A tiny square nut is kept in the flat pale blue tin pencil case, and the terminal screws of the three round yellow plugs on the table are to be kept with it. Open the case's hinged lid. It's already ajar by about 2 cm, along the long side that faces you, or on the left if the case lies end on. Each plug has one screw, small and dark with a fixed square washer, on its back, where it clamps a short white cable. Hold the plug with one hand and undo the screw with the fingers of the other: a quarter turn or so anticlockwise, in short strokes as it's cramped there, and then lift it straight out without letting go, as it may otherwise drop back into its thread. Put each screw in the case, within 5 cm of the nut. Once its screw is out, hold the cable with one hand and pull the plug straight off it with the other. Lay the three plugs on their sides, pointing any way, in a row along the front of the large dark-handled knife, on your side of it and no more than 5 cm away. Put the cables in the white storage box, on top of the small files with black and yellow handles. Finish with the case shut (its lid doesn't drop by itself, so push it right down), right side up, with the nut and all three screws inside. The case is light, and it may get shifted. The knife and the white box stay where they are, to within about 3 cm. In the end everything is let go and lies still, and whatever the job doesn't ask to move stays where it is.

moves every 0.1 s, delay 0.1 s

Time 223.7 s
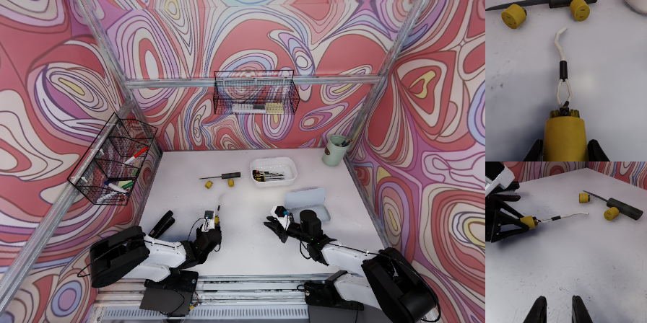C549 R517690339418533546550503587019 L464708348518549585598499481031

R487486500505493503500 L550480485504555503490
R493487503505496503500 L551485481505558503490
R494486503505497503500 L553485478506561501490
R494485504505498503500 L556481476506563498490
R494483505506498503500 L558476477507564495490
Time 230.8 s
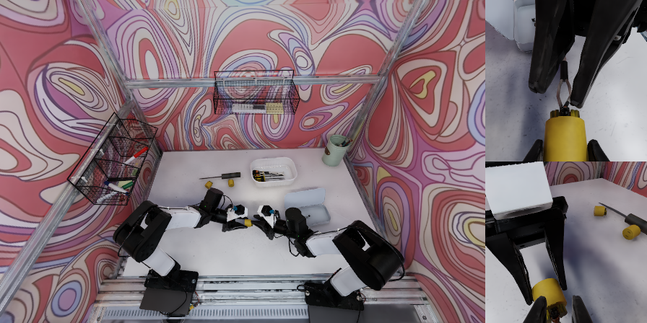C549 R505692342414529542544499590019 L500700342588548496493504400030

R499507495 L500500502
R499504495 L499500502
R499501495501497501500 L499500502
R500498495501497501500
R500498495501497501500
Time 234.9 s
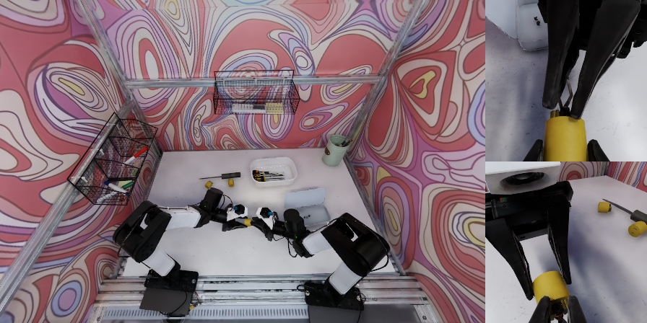C549 R504696342413529540541499591010 L499700343587548497494504400030

R501500501 L500501497
R500501498499498500500 L500502495499503500490
R499502496498495500500 L499502493498505500490
R499503493498490500500 L499502491497509500490
R498503490498486500500 L499502490497512499490
R499503489498483500500 L500502491497516499490
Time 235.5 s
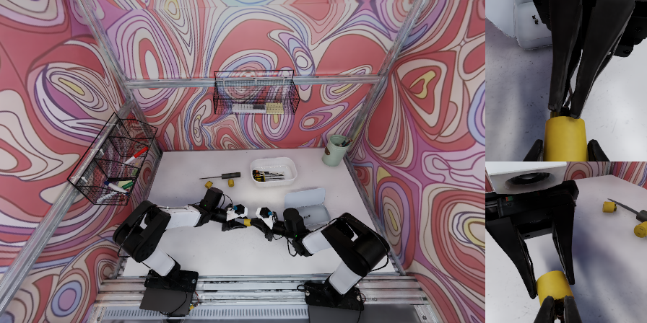C549 R503696342411529536538500593007 L499700343587549495492504400030

R500505487497481500500 L499504489496519499490
R501506487497480499500 L499504489496520499490
R501506486497479500500 L498504489496520499490
R501506485497479500500 L498504488495519499490
R502506485496479500500 L497505488495519499490
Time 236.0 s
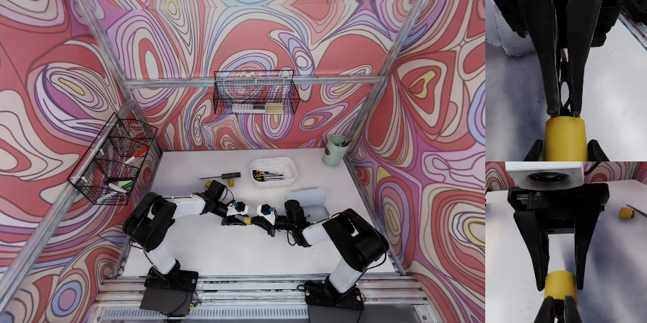C549 R504695342406528521521500598007 L499699344584550480474505403030

R502505485496480500500 L497504488495519499490
R503504486496480500500 L497503489495519499490
R503503487497482500500 L498504490495517499490
R503503489497484500500 L499504491495515498490
R502502491498488501500 L499504492495511498490
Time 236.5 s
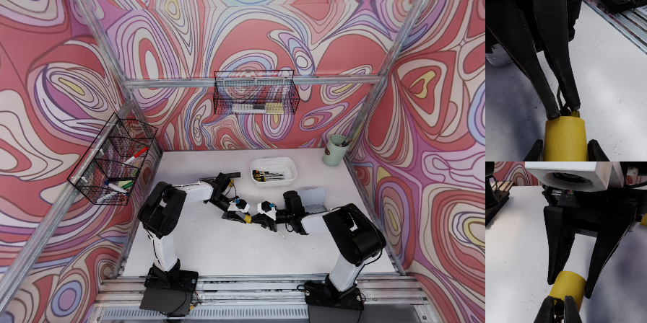C549 R504695343405530504504499600007 L500699346578551465456507411030

R501501493499491501500 L500505494496508498490
R501501492498493501500 L500504492495505499490
R501501492498495501500 L500504491494503499490
R501501492497496502500 L500505491493502499490
R501501492497496502500 L500505492493502499490
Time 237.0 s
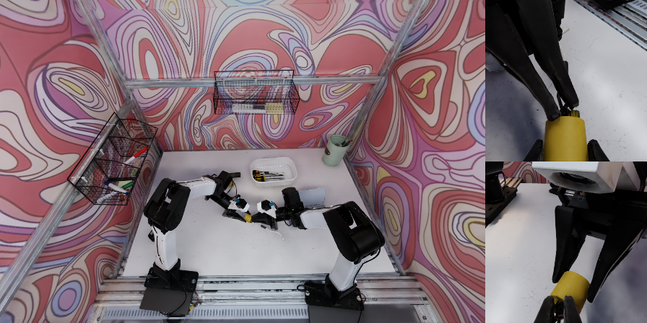C549 R504695344405530499498498600007 L500699347576551461450510414030

R501501492497496502500 L500505492493502499490
R501501492497496502500 L500505492493502499490
R500501493498497501500 L499504493494501500490
R500499495 L499502495496500500490
R500499497 L499501497
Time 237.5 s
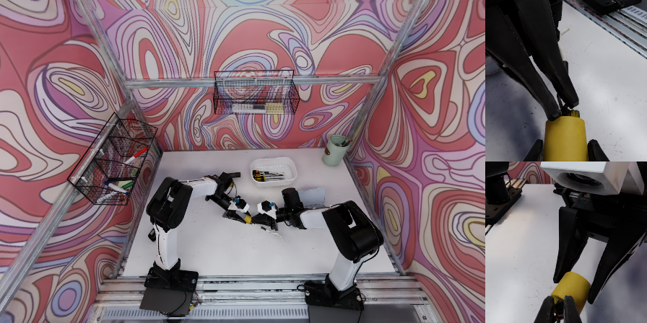C549 R504696342405530496496500600007 L501700346577548457449506414030

R500499498 L499502498
L499502499
L499502499
L499502499
L499502499
L499502499
L499502499
L499502499
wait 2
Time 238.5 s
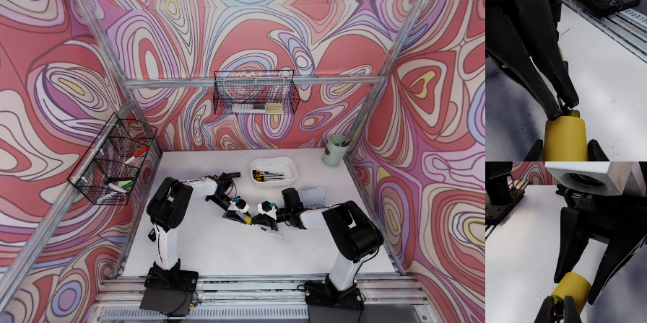C549 R504696342404529495495500600007 L501700345577547457448505414030

hold
R501499500500500500511
R501500500500500500511
R502498500500500500508 L500501501
R503496502 L501500502
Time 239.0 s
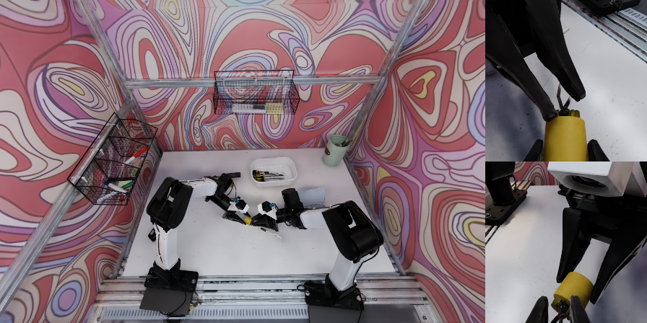C549 R505696341404529494494502600017 L500700345577548457448505414030

R505491507502504500500 L503500507502498500490
R508487512503507499500 L505500511504495499490
R509486517504517500500 L505498514505487499490
R509489520504526500500 L505496514505479499490
R509496517502533500500 L504488514507473498490
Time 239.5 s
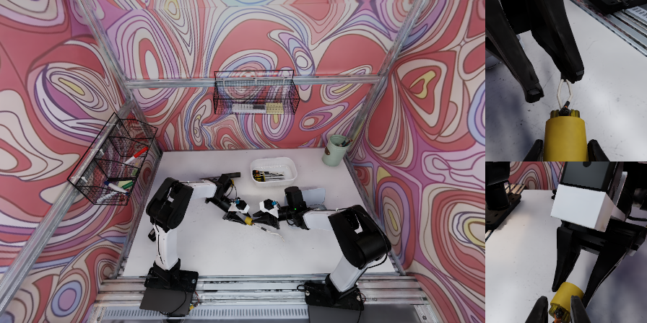C549 R506691342404528501500497600017 L500703345578548461454503411030

R507497519501537501500 L506480520509469496490
R504495515501536502500 L507479519509468496490
R504493513501535503500 L507481516507468496490
R501494510501528503500 L507484509504476496490
R498497507501521503500 L506485504503484496490
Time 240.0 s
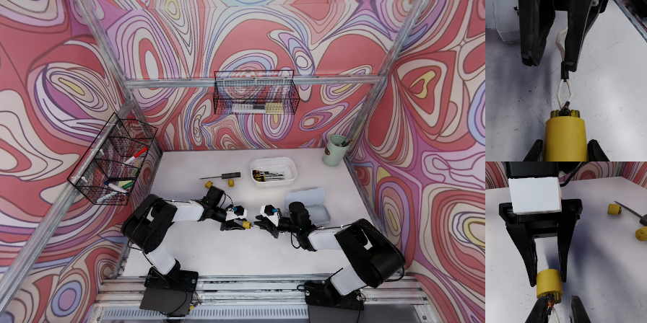C549 R508693341410531532533498594017 L498704341585551488485501401030

R497500506500513503500 L507484509505490496490
R497503504500507502500 L506484511506494496490
R499503506500505502500 L506484514507496496490
R500505505499504501500 L506484513508497496490
R501503505500504501500 L505485512508497496490
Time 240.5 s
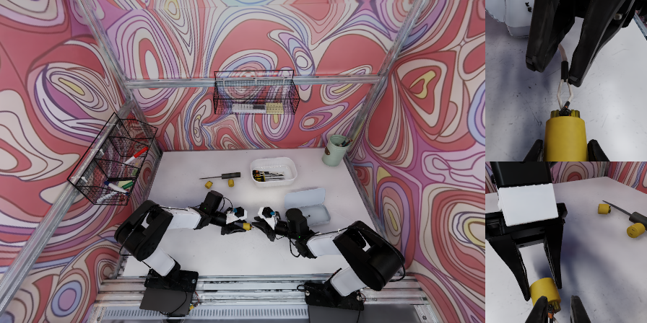C549 R506693341413530540541499591017 L498704340586551494495497400030

R501502504500503501500 L505485512508498496490
R501502504500503500500 L505487510507498497490
R501503504500503500500 L503491506505499498490
R502503503500503500500 L502495504503499499490
R501502502 L501497502
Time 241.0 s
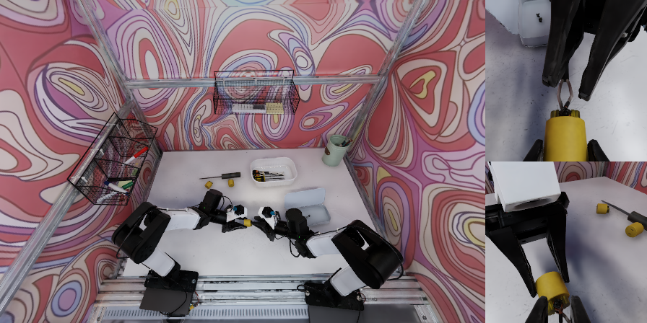C549 R506693341414529541543499590017 L499701343587549499497503400030

hold
hold
hold
hold
hold
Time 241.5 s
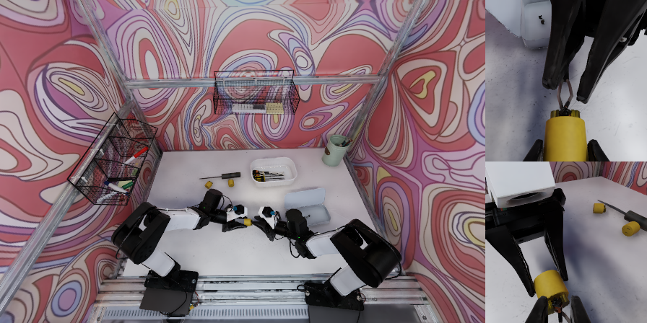C549 R506693342414529543544499590017 L499700343587548500498505400030

R499501500
R497501501501501500500
R495503501500500500500
R495504501
R497502502
R497498502
R498495502
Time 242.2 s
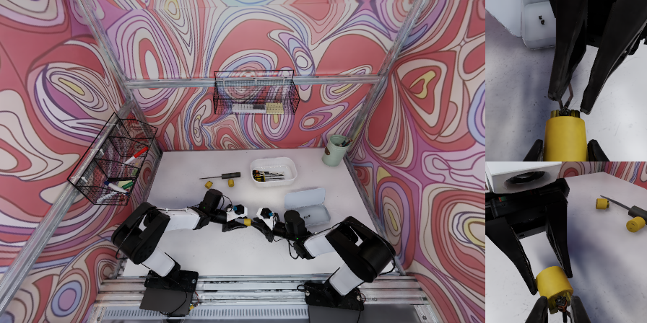C549 R505696341414530542544500590017 L499700343587548500498505400030

R498495502
R499496502
R499496502
R499496502
R499497502
R499497502
R499497502
R499497502
R499497502
R499498502
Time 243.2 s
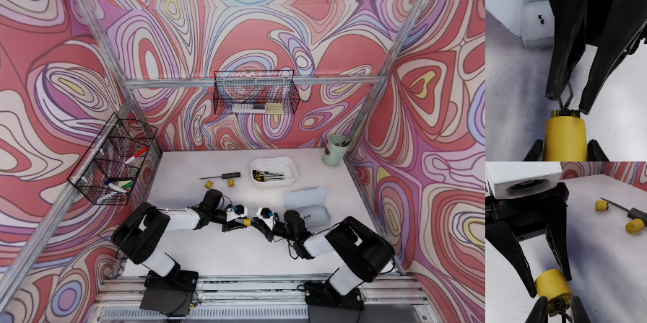C549 R505695342414529542544499590017 L499700343587549500498504400030

hold
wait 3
R500501501
R499502502
R499503502
R499506501
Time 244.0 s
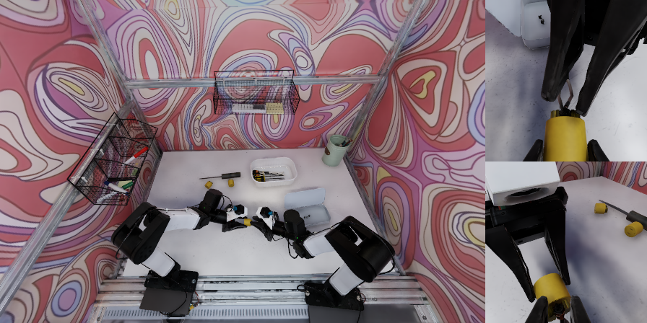C549 R504694342414529543544499590017 L499700343587549500498504400030

R499506501
R498505501
R498502500
hold
hold
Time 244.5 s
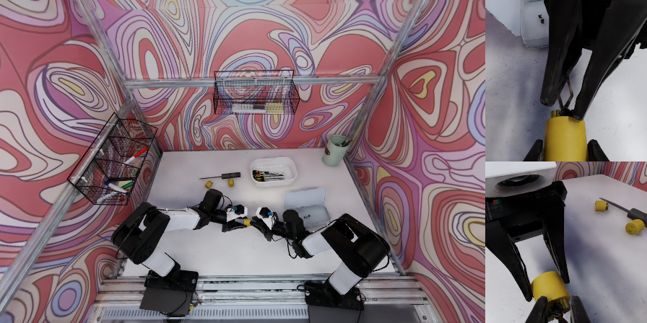C549 R504696343414529543544499590017 L499700343587549500498504400030

hold
R499500500500500500489
R499501500500500500489
R499501499500499500495 L501500499500501499490
R499501499 L500500497
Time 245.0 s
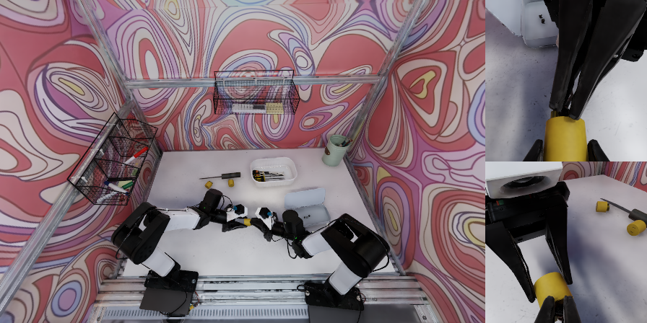C549 R503696342414529542544499590006 L499700343587549500498504400030

R498502496499496500500 L500501495499505499490
R498503493499493500500 L500501492498507499490
R497503491498487500500 L499501491497512499490
R498503488498483500500 L500501490497516498490
R499503488498479500500 L501500492497519498490
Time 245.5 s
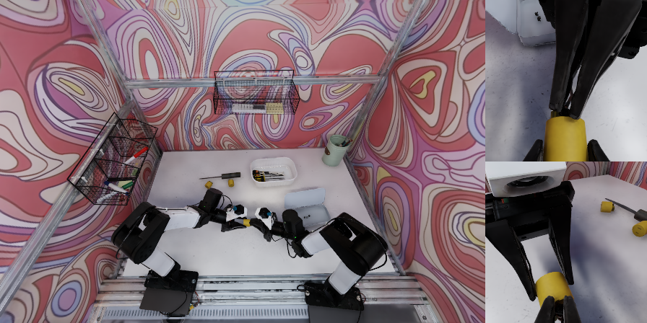C549 R503696342412529538540500592006 L498700343587550497494504400030

R499505486498477499500 L500502490496520498490
R499506485497477499500 L499502489496521498490
R500505484497477499500 L498502489496521498490
R502505484497479499500 L498503488496520498490
R502504484496479499500 L498503487495519497490
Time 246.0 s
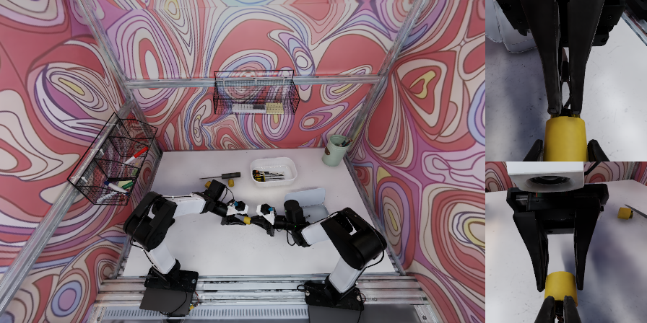C549 R503695343406528522522500597006 L499700345584551481475504403030

R502504484496480499500 L498503487495518497490
R503503485496481499500 L498502489495517498490
R503501487496483500500 L499502491495516498490
R503500489496484500500 L499502492495514498490
R503498490497487500500 L500503493495511497490
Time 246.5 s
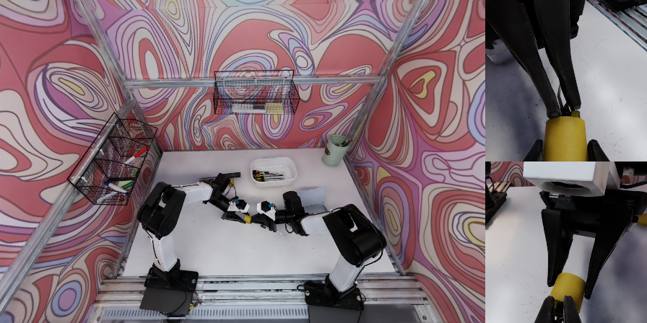C549 R504695343405530506506500600006 L500700346578552466457507410030

R503495490497489501500 L500503494495508497490
R503491490498492501500 L500503492494505497490
R503488490498494502500 L500503492494503498490
R503487491499495502500 L499504491493502498490
R504485492500496503500 L499504492493501499490
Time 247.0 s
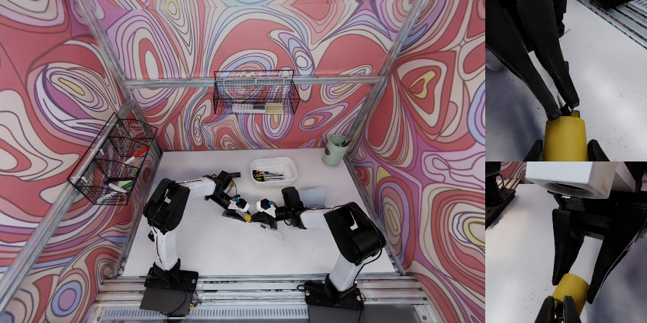C549 R504694344405531500500500600006 L500699347577551462450510414030

R503486492500496503500 L499505492493501499490
R502487492500496503500 L499506493493501500490
R502488492500496503500 L498506493494501500490
R502487493501496504500 L498505494495500501490
R501486494502496504500 L498503496497500501490
